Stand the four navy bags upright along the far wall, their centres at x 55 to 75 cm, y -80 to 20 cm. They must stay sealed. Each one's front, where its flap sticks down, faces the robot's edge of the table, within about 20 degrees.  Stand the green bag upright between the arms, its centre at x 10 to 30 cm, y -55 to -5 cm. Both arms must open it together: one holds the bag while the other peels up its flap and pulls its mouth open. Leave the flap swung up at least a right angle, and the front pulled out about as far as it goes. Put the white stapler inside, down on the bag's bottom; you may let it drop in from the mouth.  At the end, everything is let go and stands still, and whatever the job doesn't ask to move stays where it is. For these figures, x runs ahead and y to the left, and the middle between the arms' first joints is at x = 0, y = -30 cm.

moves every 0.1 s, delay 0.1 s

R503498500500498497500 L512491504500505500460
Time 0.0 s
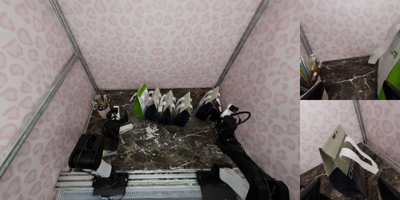C551 R607665365528516595588534468090 L446677377503501600599510497090

R506497500501497495500 L523482509500510500460
R506496500501496494500 L527476511501512499474
R505494500501495492500 L532466512502515499495
R504493500502493491500 L535467510501516499500
R504492500502494492500 L533472507500515499500
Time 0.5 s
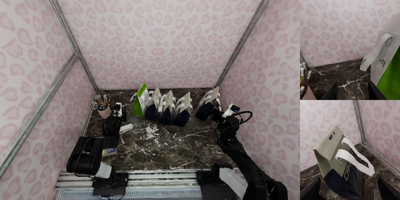C551 R610665365527516595590530469090 L453672380513501599599510487047

R503491500503493492500 L534472504499515499500
R501491500503493492500 L531474502498515499500
R502490500503493492500 L530473501498514498500
R500492500503494493500 L523476500499512498500
R499492500503495493500 L521480499499510498500
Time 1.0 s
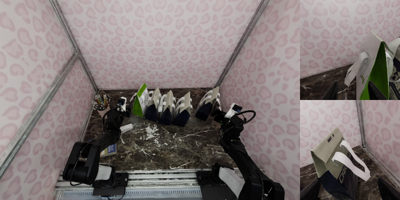C551 R613663365523514596594523474090 L463663382529503596595509471047

R499492501503495494500 L518483499499509499500
R500493500503496494500 L517480500501508499500
R501494500503497495500 L515478500502507498500
R500495500502497495500 L513478499502506498500
R501496500502497496500 L512478499502505498500
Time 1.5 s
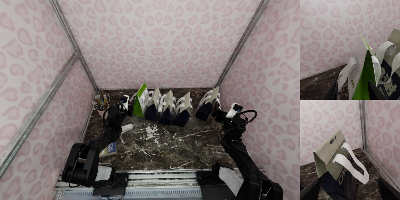C551 R614662365520511597596518478090 L469661382537506593592508463047

R501496500501497496500 L512477499503505498500
R501496501502497496500 L511476499503505498500
R500497501502498497500 L510478499503504498500
R499497501502498497500 L507479499504503498500
R499497500 L506481499504503498500
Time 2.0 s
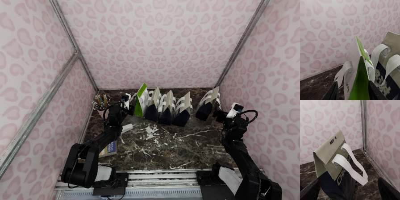C551 R614662365518510598597516480090 L472659382541507591591507459047

R499497500 L504481499504502498500
L504481499504502498500
L503481499504502498500
L503480499505502498500
L503482499504502499500
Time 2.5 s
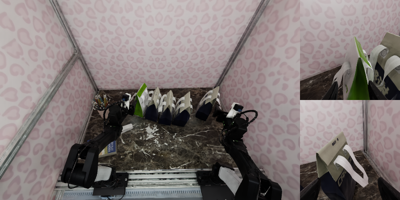C551 R614661365517509598597514482090 L472658382542507591591506458047

L502489499503501499500
L501495500
hold
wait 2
L508497508500499500500
L516493516500498500500
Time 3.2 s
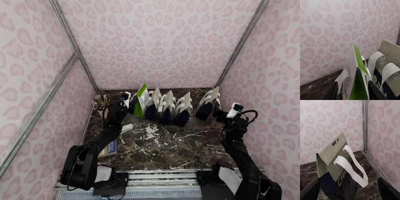C551 R614661365517508598597514482090 L473654382543503590590507457047

L518496526
L512505531498496501500
L502514524496495501500
L500515520497495501500
L501514517498496501500
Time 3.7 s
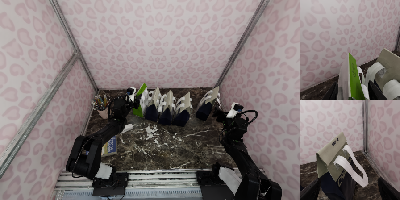C551 R614661365517508598597514482090 L480652390544502590589507456047

L501511515499496501500
L499508511500497500500
L497504506501497500500
L497501505501497500460
L496503505500497500460
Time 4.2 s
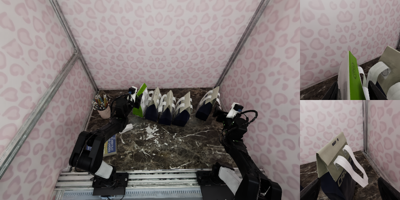C551 R614661365517508598597514482090 L481654392543503590590507456032

L497504505500497500469
L498505504499498500469
L498504503499498501470
L498499502
L498494501
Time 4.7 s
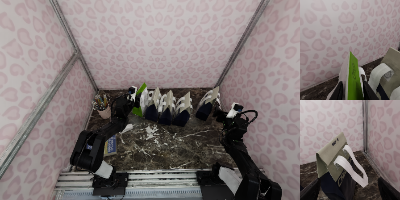C551 R614661365517508598597514482090 L481654393542503591590507458032

L499487500
L499481499
L499483498
L499485496
L499487494
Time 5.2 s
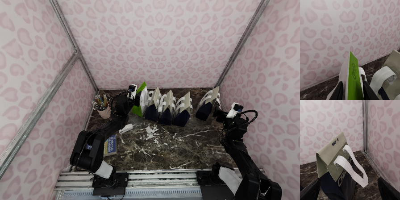C551 R614661365517508598597514482090 L481652395541506591591507459032

L499487494
L499485494503501499490
L499487495503501499490
L500492497
L501497499
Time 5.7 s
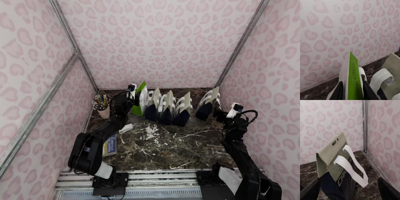C551 R614661365517508598597514482090 L480650394541504591591507459031

hold
hold
L491489495500497500490
L481479490500494500490
L471471480500488500490
L464469474501483500490
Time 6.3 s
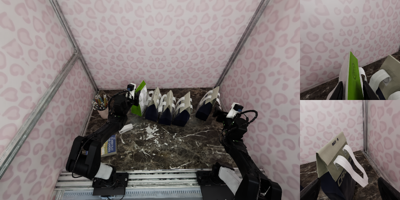C551 R614661365517509598597514482090 L479645391540503592591507460031

L464479471499480501490
L467493469495478501490
L475512478492482502490
L482521476490482502490
L484523472490481502490
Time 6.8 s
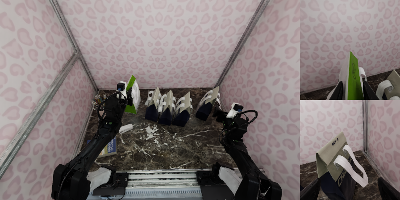C551 R614661365517509598597514482090 L468628378519496598598507482031

L487522474491483502490
L489517472493483502490
L491517472494483502490
L498522471493484503490
L501522471493486503490
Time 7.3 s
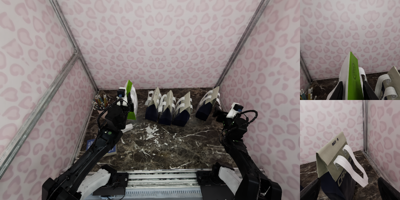C551 R614661365517509598597514482090 L469627364505498600600506495031

L502521474494486503490
L503521475494487503490
L507522476494488504490
L509522477495489504490
L513522477495490504490
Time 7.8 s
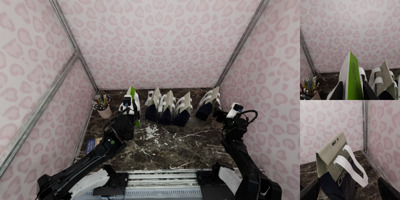C551 R614661365517509598597514482090 L475627354499499600600505501031

L516521478496491504490
L522521478496493504490
L526520478497494504490
L517516485498494503490
L518513487499495502490
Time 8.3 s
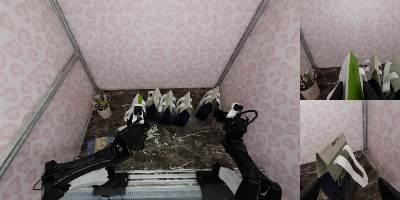C551 R614661365517509598597514482090 L486631343498501600600508502031

L523511485499496502490
L528511484499498502490
L535511483499500502490
L534509485500500501490
L537509484500501500490
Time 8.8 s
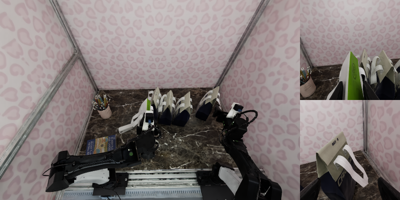C551 R614661365517509598597514482090 L498633337500502600600509500031

L527508488
L528508489500501501490
L531508489500502501490
L540510487500504502490
L532511490500503503490
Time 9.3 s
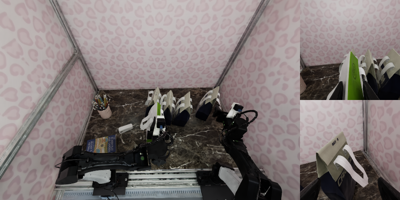C551 R614661365517509598597514482090 L511635331505501600600506495031

L532512491500504504490
L535511491500505503490
L544512489500507503490
L536513491500505504490
L537515492500506505490
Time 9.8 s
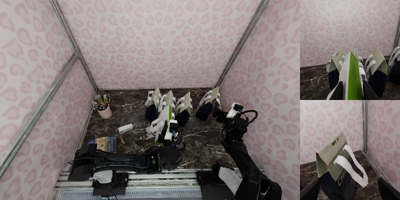C551 R614661365517509598597514482090 L524636327511501599599506489031

L540515492500508504490
L548515491500510504490
L540516492500509504490
L541517492500510504490
L543517492500510504490
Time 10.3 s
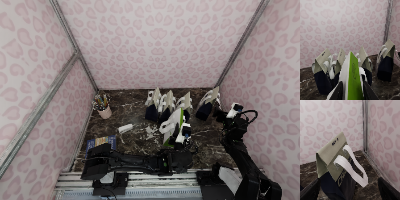C551 R614661365517509598597514482090 L537639325519501598598507481031

L550518491500512503490
L541519492500510504490
L541521493500511504490
L544521494500511503490
L548522494500512503490
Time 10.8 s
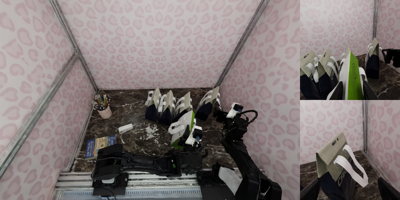C551 R614661365517509598597514482090 L551641323530501595595507470031

L541523494500510503490
L534524495500509504490
L530522496500508503490
L528521496499507503490
L525521497499506503490
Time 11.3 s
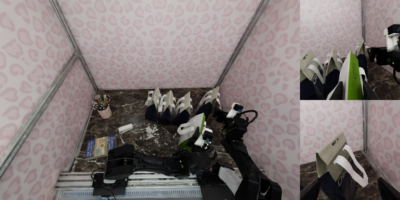C551 R614661365517509598597514482090 L565645321540501592591507460031

L521521498499505503490
L517523499500505504490
L514525499500504504490
L513525499500503504490
L512526499500503504490
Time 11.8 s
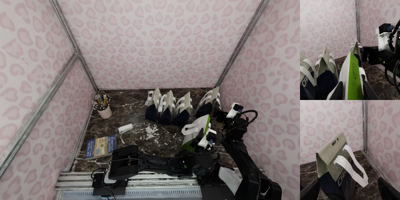C551 R614661365517509598597514482090 L569647320544501590590507456031

L511526499500503504490
L510523499500502504490
L508521499500502504490
L507521499500501504538
L506520499500501504538
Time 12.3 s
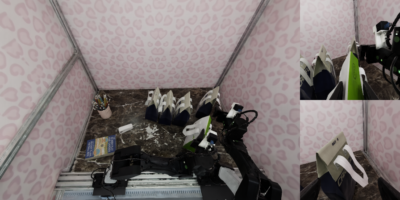C551 R614661365517509598597514482090 L570649320545501589589506455034

L506520499500501504532
L506521500500501505500
L505520500500501505500
L503514500500501504500
L501508499
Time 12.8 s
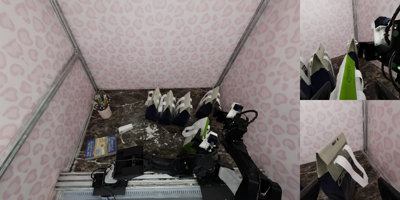C551 R614661365517509598597514482090 L572652320546501589588508454068

L499505500
L499504500
L499504500
L499502500
hold
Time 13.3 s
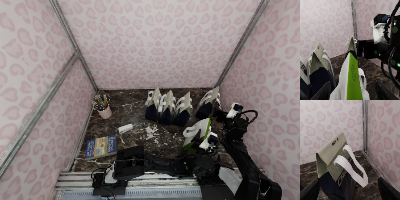C551 R614661365517509598597514482090 L572653320546502589588509454068

hold
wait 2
L495491497
L490483493
L485477485
L481469480
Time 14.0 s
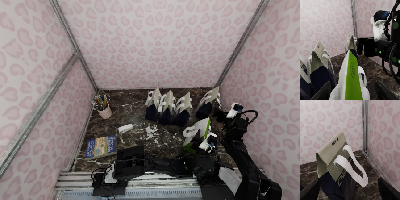C551 R614661365517509598597514482090 L572655320547503588588511453068

L473461474500498497500
L466460474500497497500
L467468482500495498500
L465476503500493499500
L462484520499492500500
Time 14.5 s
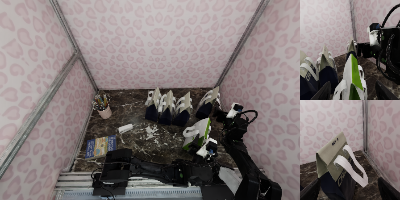C551 R614661365517509598597514482090 L564645310548502587587510452068

L459488529499492501500
L458487536499492500500
L460487537499493497500
L463490535499494497500
L465493533500496497477
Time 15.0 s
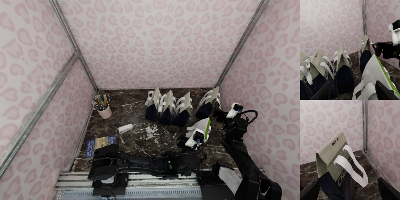C551 R614661365517509598597514482090 L550644321539504592591513460068

L467494532500497497477
L467493531500498496487
L468491531500498495500
L468490530501498494500
L468491530501499494500
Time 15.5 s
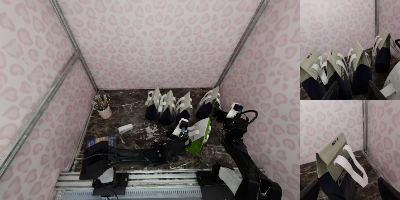C551 R614661365517509598597514482090 L537647335533507594593515466046

L468492529501499494500
L468492528501499495500
L469491527502499494500
L469492526503500494500
L469494526503500495500
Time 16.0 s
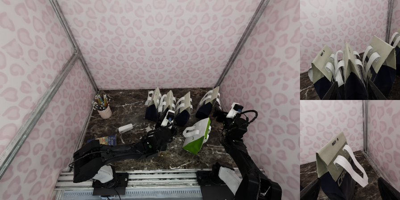C551 R614661365517509598597514482090 L524651349528508596594515471046

L472492523503501495500
L472491522504501494500
L474490520504501494500
L476490518504501495500
L485486511505502495500
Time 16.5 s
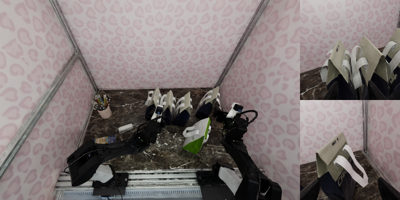C551 R614661365517509598597514482090 L511656360525509596595515474046

L488485509505502494500
L490485508505502494500
L489485509505501495500
L490485508505501495500
L492485506505501496500
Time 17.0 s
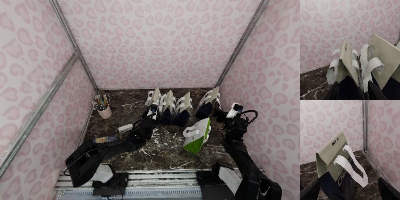C551 R614661365517509598597514482090 L506657365526508596595514473046

L493486505504501496500
L493487505504500496500
L492488505504500496500
L492489505504500496500
L494489503504500497500
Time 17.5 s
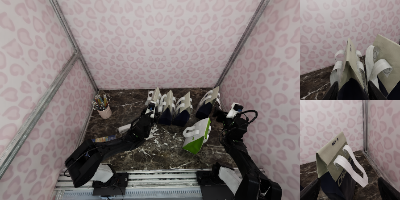C551 R614661365517509598597514482090 L503657367526507596596513473046

L497488502504500497500
L499487500504500497500
L499488500503500497500
L498489500503500497500
L498489500503500497500
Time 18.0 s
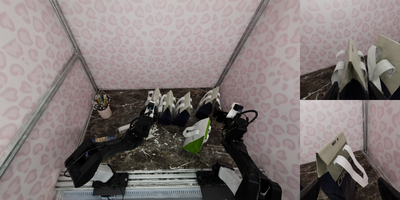C551 R614661365517509598597514482090 L503657368526507596595513473046

L498489500503500497500
L498490500503500498500
L499492500
L499494500
L499496500
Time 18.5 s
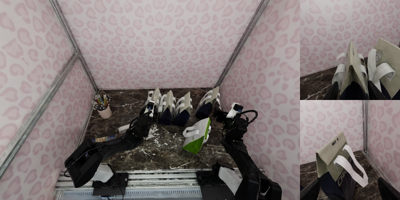C551 R614661365517509598597514482090 L503655368527504596596511473046

L499498500
L500499500
hold
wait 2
L502496511499501500500
L505492523499502500500
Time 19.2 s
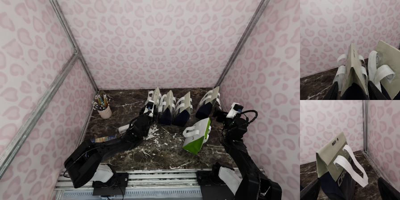C551 R614661365517509598597514482090 L502654368527503596596511473046

L508493533
L514500535
L514510524497503502500
L513514518497503502500
L510512516
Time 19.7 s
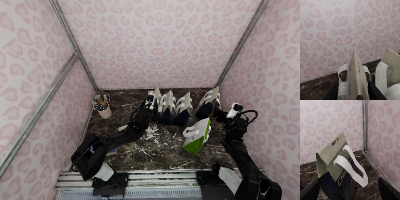C551 R614661365517509598597514482090 L504652378527502596596511473046

L509509514
L507505511
L506501507
L505497506501500499460
L504498505501500499460
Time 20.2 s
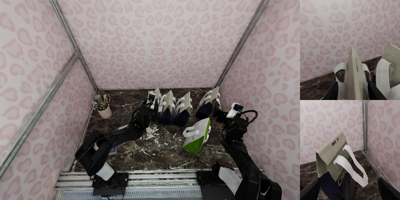C551 R614661365517509598597514482090 L505655381529504596595512471028

L504500505500500499473
L504500505500500499473
L503500505500500499473
L502495503
L500490501
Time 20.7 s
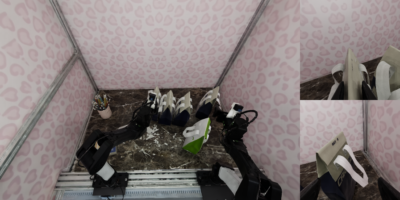C551 R614661365517509598597514482090 L506655382529504596595512471028

L500484500
L500480499
L499484498
L497487497
L497490495
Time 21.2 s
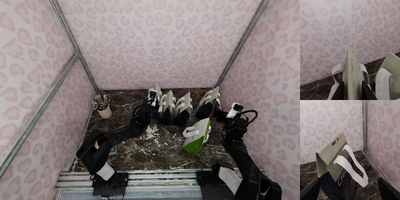C551 R614661365517509598597514482090 L507651383529504596595512471028

L497491496
L497489496
L497489496
L497489496
L498493498
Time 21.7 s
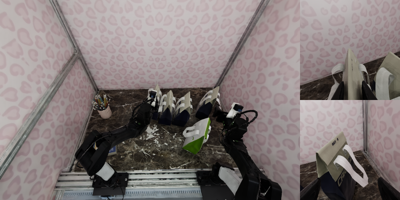C551 R614661365517509598597514482090 L506650383529504596595512471028

L500498499
hold
L501502500
hold
hold
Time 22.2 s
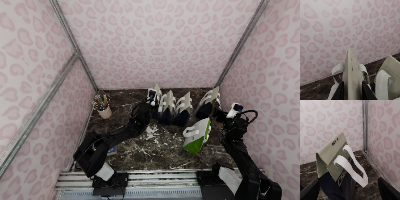C551 R614661365517509598597514482090 L506649382529504596595511471028

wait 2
L494498511500498500490
L488495522
L486494535
L490501543499502501490
L497510539497505502490
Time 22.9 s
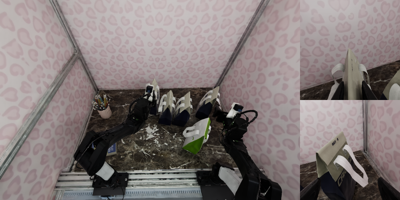C551 R614661365517509598597514482090 L501642391525499597596509475028

L509515538496513503490
L518513538496519503490
L519511528497517502490
L525513523497521502490
L532515520497525502490
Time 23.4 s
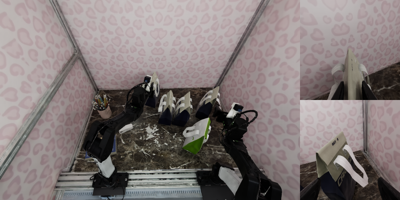C551 R614661365517509598597514482090 L502642405537501593593510463028

L538513522497529502490
L538516520497530502490
L539518513497530503490
L540519509497529503490
L538520506497528503490
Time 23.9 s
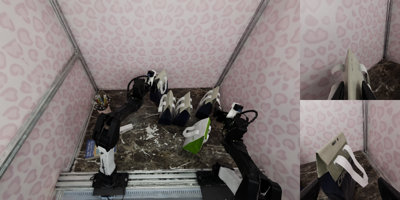C551 R614661365517509598597514482090 L514641413564500577577510436028

L535520505497526503490
L531522504497524503490
L529523503496523503490
L527524502496521503490
L525525502496520503490
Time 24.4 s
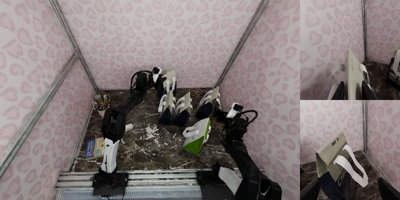C551 R614661365517509598597514482090 L527641416585500553552510415028

L522527502496518503490
L521528503496517503490
L519530503496515503490
L517530503496514503490
L516532502496513503490
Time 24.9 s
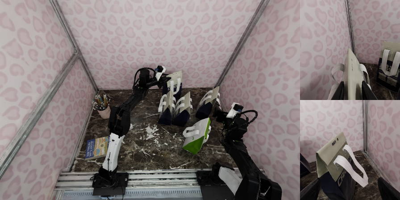C551 R614661365517509598597514482090 L535642417593499537536510407028

L516532502496512503490
L515533502496511503490
L514534501496510504490
L510533501496508504490
L508533501496506503490
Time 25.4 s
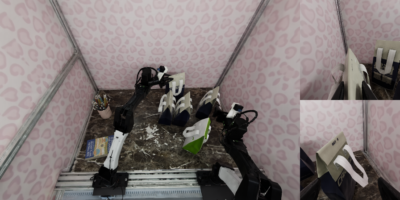C551 R614661365517509598597514482090 L539645418597500525524511404028

L506533501496505503490
L506533502496504503490
L505532503497503502490
L505531503497503502490
L504528503498502502490
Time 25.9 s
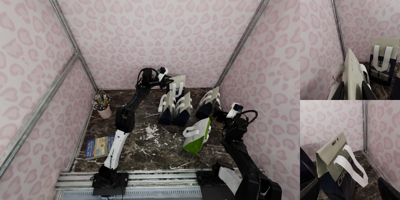C551 R614661365517509598597514482090 L540649418598501520520509402028

L504526503498502502490
L503523502498501502540
L503521502499501502540
L503521503499501502534
L502521503
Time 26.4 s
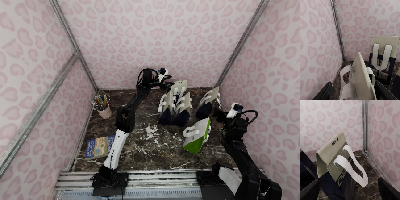C551 R614661365517509598597514482090 L541651418598501519519509402066

L502520503
L501517502
L501510501
L500505500
L500504500
